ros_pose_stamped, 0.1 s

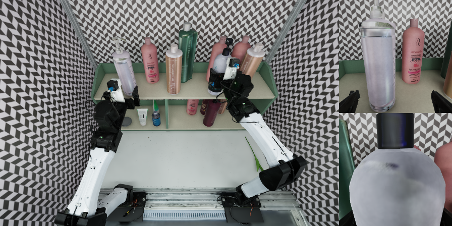R 481 -180 501, 99 8 10, 8 -100 0, 93. L 361 264 492, 99 -8 12, -8 -100 1, 94. Camera -110 65 899, 63 1 -78, 0 -100 -1
right_pose: {position: {x: 0.4809, y: -0.1804, z: 0.5009}, orientation: {x: -0.671, y: -0.029, z: -0.741, w: 0.029}}
right_gripper: {position: 0.0935}
left_pose: {position: {x: 0.3608, y: 0.2641, z: 0.4918}, orientation: {x: 0.662, y: -0.023, z: 0.748, w: 0.032}}
left_gripper: {position: 0.0936}

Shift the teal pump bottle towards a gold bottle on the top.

right_pose: {position: {x: 0.4888, y: -0.1789, z: 0.5049}, orientation: {x: -0.662, y: -0.028, z: -0.748, w: 0.032}}
right_gripper: {position: 0.0944}
left_gripper: {position: 0.0944}
